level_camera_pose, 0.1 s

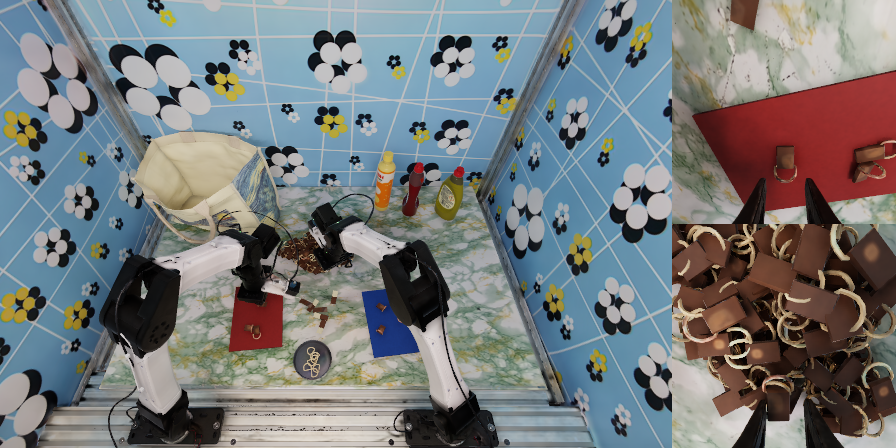R -28 847 550, -18 94 28, 83 0 56, 26. L -216 836 424, -1 100 -1, -12 -1 -99, 28. Camera 886, -1 77 63, 100 1 0
R493712388482594528583500556026 L446709356499600499488499401028

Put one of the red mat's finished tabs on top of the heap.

R490707390478592532582500557030 L447713356500600499485499401029
